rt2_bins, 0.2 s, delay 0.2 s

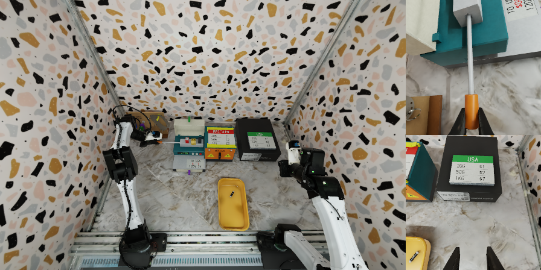R 269 -314 252, 71 0 -70, 0 -100 1, 30. L 488 304 112, 16 -68 -71, -96 6 -27, 14. Camera -100 59 905, 63 -2 -78, -1 -100 2

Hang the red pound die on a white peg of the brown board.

0 137 149 125 129 124 128 174 128 128 129 128 128 128 158
